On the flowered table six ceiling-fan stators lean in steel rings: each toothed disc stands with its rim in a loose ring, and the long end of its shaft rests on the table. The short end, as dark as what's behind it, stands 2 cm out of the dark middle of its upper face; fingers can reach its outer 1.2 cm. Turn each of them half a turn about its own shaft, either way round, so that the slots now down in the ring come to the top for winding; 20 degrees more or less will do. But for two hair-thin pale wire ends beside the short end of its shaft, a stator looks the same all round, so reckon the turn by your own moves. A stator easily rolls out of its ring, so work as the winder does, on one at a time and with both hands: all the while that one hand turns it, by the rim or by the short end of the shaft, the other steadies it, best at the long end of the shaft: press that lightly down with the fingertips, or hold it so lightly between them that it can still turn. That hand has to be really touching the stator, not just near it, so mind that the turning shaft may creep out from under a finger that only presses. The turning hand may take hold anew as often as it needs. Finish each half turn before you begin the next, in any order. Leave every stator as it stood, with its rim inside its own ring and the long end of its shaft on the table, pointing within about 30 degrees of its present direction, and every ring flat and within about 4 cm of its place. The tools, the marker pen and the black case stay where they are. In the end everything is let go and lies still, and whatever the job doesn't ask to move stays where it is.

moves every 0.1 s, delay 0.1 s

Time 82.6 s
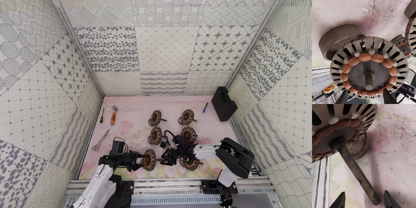C551 R506723307421559483518548586048 L481707303581557512522450584048

R486499506502501502495 L508504510502497500500
R489497505502501502495 L505501509502497500500
R491497504501501501495 L504500507502498500500
R493497503501500501495 L503500505
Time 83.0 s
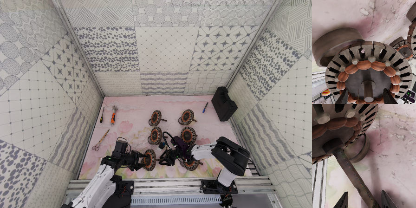C551 R504724307421559484519548586041 L483709305581557513521450584048

R493496503501500501495 L502500503
R493496502501499502495 L501500502
R493495501501499502495
R494495500500499502495
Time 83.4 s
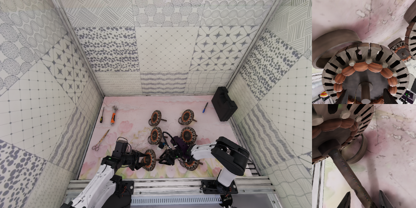C551 R503724308421560486520547586034 L483709305580557515520450584048

R495495500500499502495
R496496499500499502495
R496496500500499502495
R497496500
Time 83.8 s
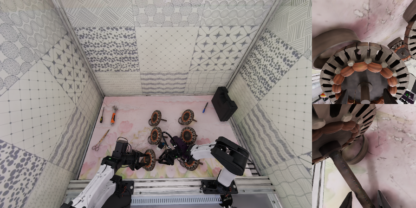C551 R503724307421560485519547586031 L483709306581557515521449584048

R498496501500500501508
R498496501
R498497501 L500500499500500500460
R498497501 L500500500500500500460
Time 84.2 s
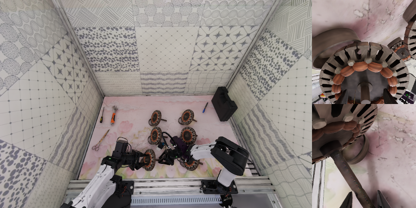C551 R503724307421560485519547586030 L483709305580558514521450584039

R498497501 L501498503502500499471
R498496501 L500500500500500500484
R498496501 L501498500512508501484
R498496501 L502497500524517503484
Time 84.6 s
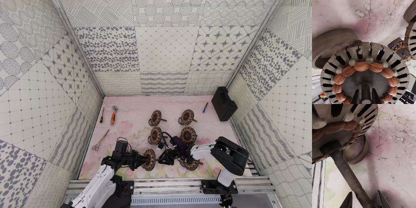C551 R503724307421560485519547586030 L483709305581557515520449584017

R498496501 L502497500542530507490
R498497502 L502497501558541510490
R498497502 L502497500568547511490
R499498503 L502497500572551512490
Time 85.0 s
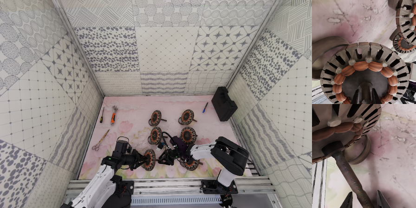C551 R502724307421559484518547586030 L483709306580558515540429557017

R499498503 L502498500574553512490
R500499504 L502498499575554513490
R500499504 L501498499577555513490
R501500504 L501498498578555513490
